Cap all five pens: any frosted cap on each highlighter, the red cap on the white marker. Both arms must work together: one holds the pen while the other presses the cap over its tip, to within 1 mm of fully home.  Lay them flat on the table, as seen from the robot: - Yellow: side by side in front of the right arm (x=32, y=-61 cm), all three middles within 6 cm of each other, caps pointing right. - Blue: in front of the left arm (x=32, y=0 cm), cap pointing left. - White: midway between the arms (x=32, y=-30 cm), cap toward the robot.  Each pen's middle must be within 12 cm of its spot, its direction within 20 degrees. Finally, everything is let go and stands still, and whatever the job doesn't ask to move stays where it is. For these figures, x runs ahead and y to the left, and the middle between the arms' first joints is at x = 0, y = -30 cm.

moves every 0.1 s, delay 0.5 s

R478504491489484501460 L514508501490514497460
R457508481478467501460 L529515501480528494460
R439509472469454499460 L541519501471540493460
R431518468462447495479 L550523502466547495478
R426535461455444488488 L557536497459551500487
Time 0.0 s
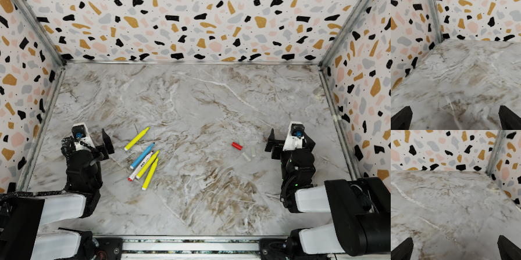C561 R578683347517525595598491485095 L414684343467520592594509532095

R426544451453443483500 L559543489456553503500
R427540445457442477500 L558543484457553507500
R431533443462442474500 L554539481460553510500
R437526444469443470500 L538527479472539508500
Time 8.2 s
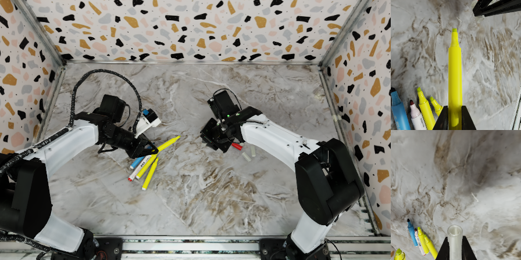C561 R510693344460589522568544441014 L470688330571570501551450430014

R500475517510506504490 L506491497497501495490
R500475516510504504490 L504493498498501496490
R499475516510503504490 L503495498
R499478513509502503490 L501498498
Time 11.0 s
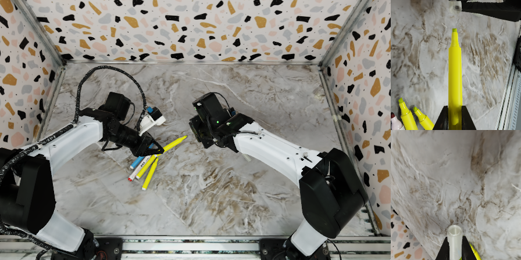C561 R503683349462581544547558433014 L474685329575566497546443432014

R498500498
R497501496
R495501494
R494501494
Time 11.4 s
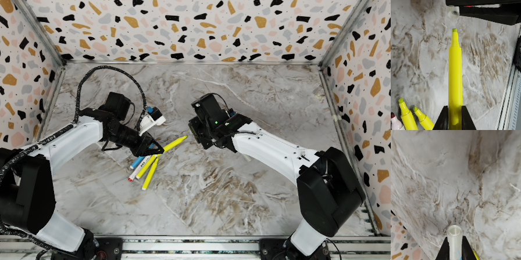C561 R503684349462582543547557433014 L474685329575566497546443432014

R494501494
R494501495
R496501496
R495501496
R494501496
R494501496
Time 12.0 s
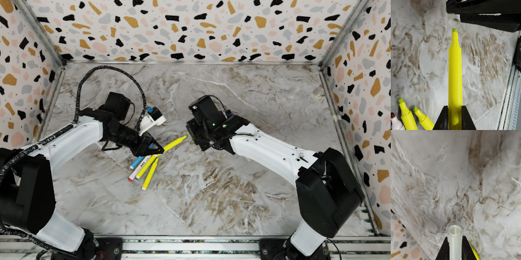C561 R501684347462582543548557433014 L474685329575566497546444432014

R495501497
R496500498
R496500498
R496500498
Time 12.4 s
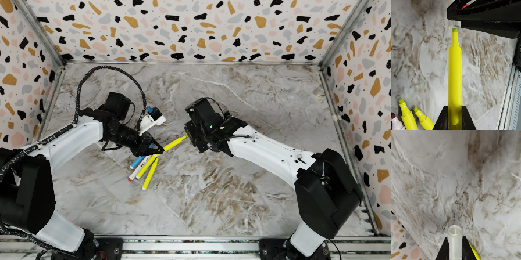C561 R500684346463582544547557433014 L474685329575566497546444431014

R497500498
R497499498
R498499499
R498499499
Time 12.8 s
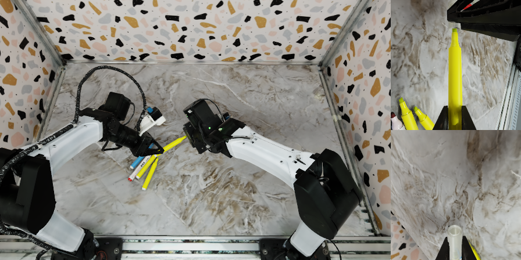C561 R499684346464582544547557433014 L474686329575566497547444432014

hold
R493499495
R488499491
R484499489
R485499490
R486498491 L501499501
R489498492 L502499501
R491497494 L502499502
R489497492 L502499502
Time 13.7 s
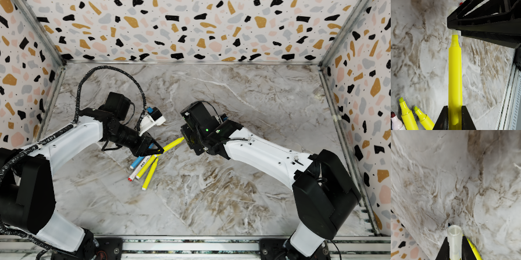C561 R497685344464582545547557433014 L473686329575566496547443432014

R487497491 L502499502
R484497490499497502490 L502499502
R483497489499497502490 L502499502
R483497489499497503490 L502498502
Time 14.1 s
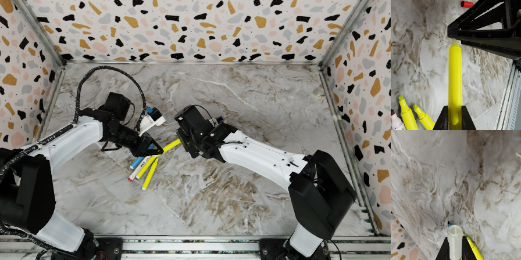C561 R495685343465582545547557433014 L473686329574567496548443433014

R484497490499496503490 L502498502
R483497490499496503490 L502498502
R483497490499496503490 L502498502
R483497490499496503490 L502498502
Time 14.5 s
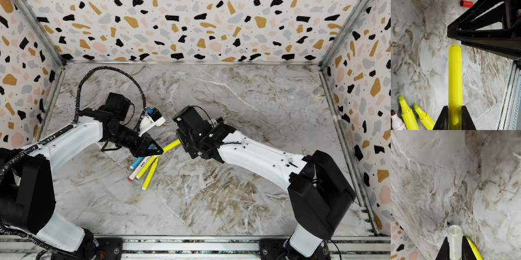C561 R495685342467583546547556432014 L473686328574567496547444432014

R483497490499495504490 L502498501
R486498491499496503490 L502498501
R486498491499496504490 L502498501
R486498491499496504490 L502498501
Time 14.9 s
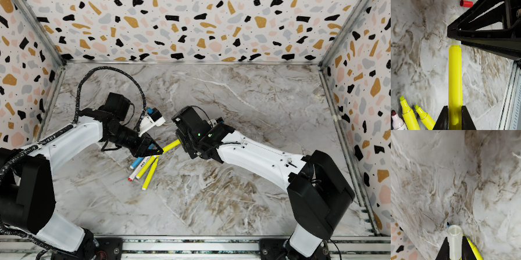C561 R495685342468583546547556432014 L473686329574567496547444431014

R486498491499495504490 L502498501
R486498491499495504490 L502498501
R486498491499495504490 L502498501
R486497491499495504490 L502498501
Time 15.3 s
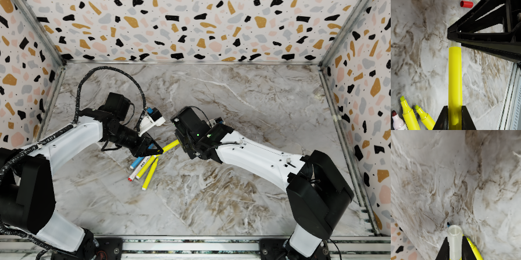C561 R494685342468583546547556432014 L473686329574567497547444431014

R486498491498496504490 L502498501
R486498491498496504490 L502498501
R486498491499495504490 L502498501
R493497496499495504490 L501497501499499499517
R501497502499495504490 L500497501500499499517
R506497505498496504490 L493492500501498500514
R523499516 L484491493500498503500
R546501525500504497490 L474498481505490509500
R565502531499507494490 L468504470510481515500
R585504526496513491490 L465520456515470524500
R595502517493517489490 L465530458520461531500
R601503506489520487490 L466539461520455537500
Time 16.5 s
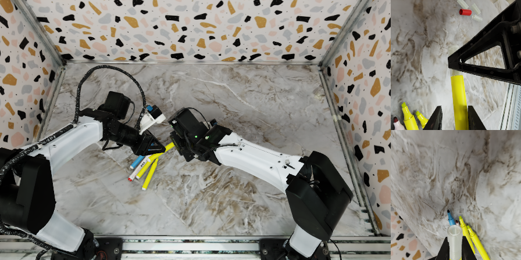C561 R489684339459582540548557433014 L474685331577564499546444431028

R603506500486521486490 L459542469520447541500
R607511495483522485490 L458530493515454532500
R608514490481522485490 L456519509512462523500
R608513486480522486490 L458509517510471516500
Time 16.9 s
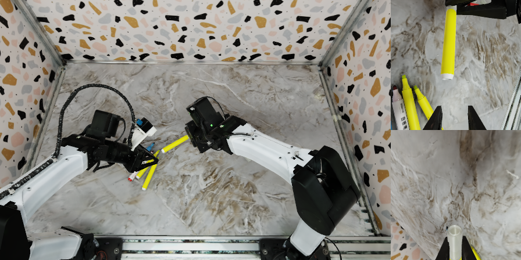C561 R506686347465585539543552426014 L469687315566572522564462433028

R606511484479522487490 L464504515507480512500
R604509483478521489490 L472504509505488511500
R601508484478521490490 L475505506504492510500
R596512484478518492490 L477505504503494510500
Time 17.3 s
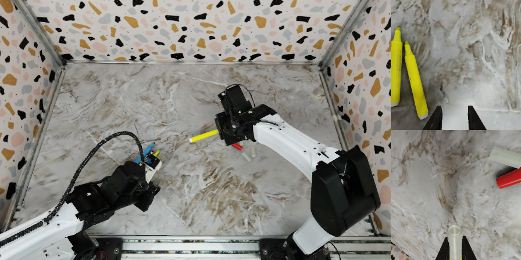C561 R532688350480592534529538412014 L468696303537581546586489450028

R591517479477516493490 L479505502502495510500
R579518478481510494490 L483504501502496508500
R568517479484506495490 L487503501501498506500
R553519479488502496490 L492502500500499504500
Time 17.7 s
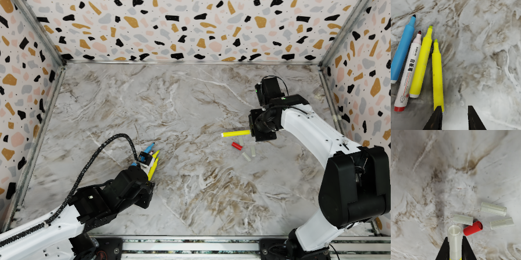C561 R557689350490597523511524404014 L465696306529580553592492461028

R543520482491500496490 L496501500
R532522481492499496490
R524525481493500496490
R519526479492500497490 L502499500
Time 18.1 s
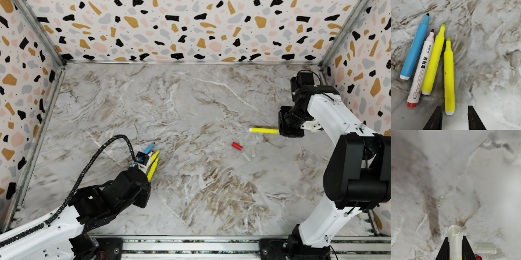C561 R583694351496599510493509401014 L460697306522580556594499465028

R518524478492501497490 L502499500
R519520480492502497490 L502499500
R519518480493502497490 L502499500
R518515479492503497490 L502499500
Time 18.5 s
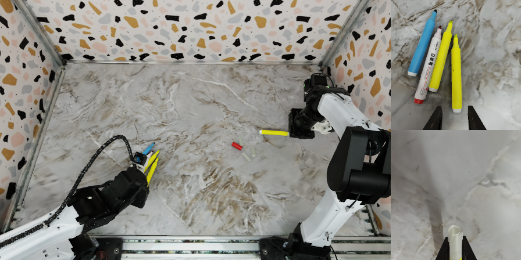C561 R589698351496600508494508400014 L459697306519581556594501466028

R518512477492503497490 L502499500
R518510477492503497490 L502499500
R518509476492503497490 L502499500
R518508476491503497490 L502499500
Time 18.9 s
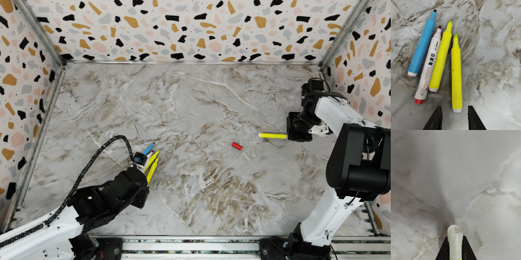C561 R589703352496600508496508400014 L459697306519581556594501466028

R518508476491503497490 L502499500
R516506479492502497490 L502499501
R510505483494501497490
R505503489496500498490 L502499501
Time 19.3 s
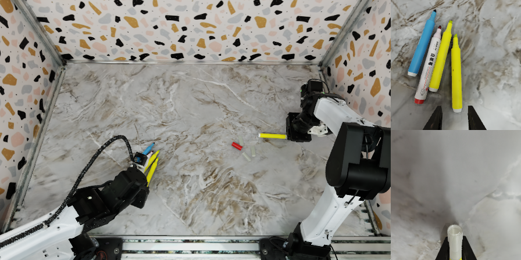C561 R589704352496600509496509400014 L459697306519581556594501466028

R502501495 L502499501
R501500496 L502498501
R501500497 L502498501
R500500498 L501499501
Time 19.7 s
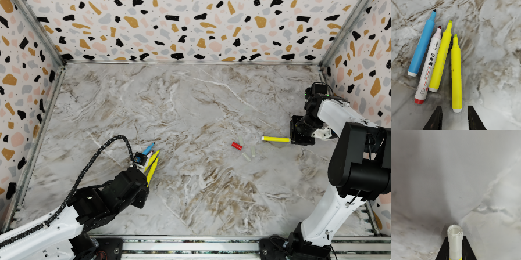C561 R593706348497600504493504400014 L459697306519581556594501466028

hold
hold
hold
R499500499500500500522
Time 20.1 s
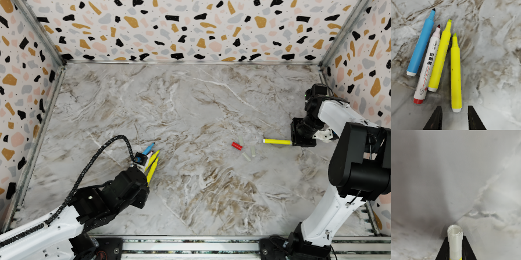C561 R594706347499600503494502400014 L459697306519581556594501465028

R499499499500500500522
R499494499500500500518
R500486504
R495477507502494499500
R489467510504488498500
R474466512506471497500
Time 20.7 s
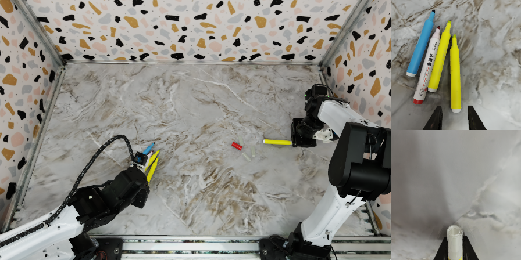C561 R594707345499600500494500400034 L459697306520581556594501465028

R460469512506457496500
R448475511507445495500
R444481510507439495500
R445484510508436495500
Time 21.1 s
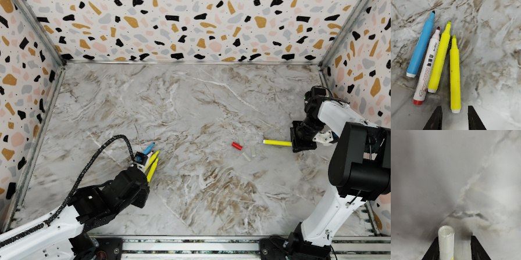C561 R593706344498600497495497400034 L459697307520581556594501465028

R446486510509435496500
R445487512511434497500
R443487514512434499500
R441486515513433501500
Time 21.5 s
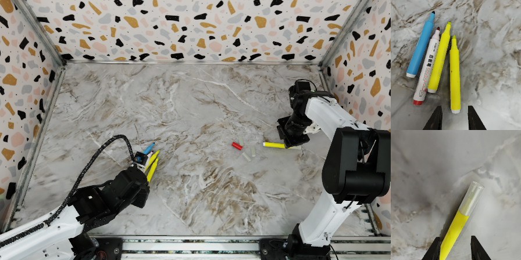C561 R578699346502600498543498410034 L459697307520580556594501465028

R439485516514433502500
R456486515512452503500
R472486514510471504500
R485486514508486505500
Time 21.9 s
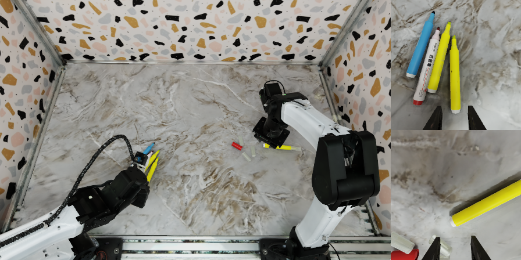C561 R560699345505600502589497455034 L459697307520580556594501465028

R489486514508493505500
R489486513508496506500
R490486513507497506500
R491488511506498505500
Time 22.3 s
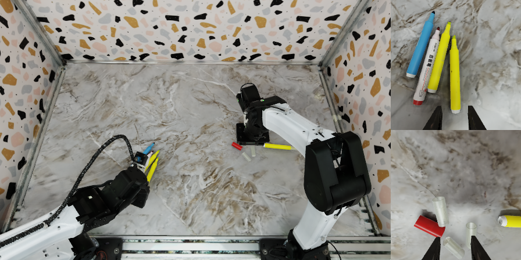C561 R546698346502600508600497506034 L459697307520580556594501465028

R493491508504499504500
R496495506503500502500
R497496505
R499497504
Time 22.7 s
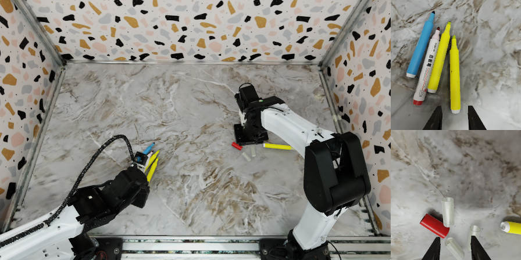C561 R545697347501599511599498511034 L459697307520580556594501465028

R499497503
R500498502
hold
hold
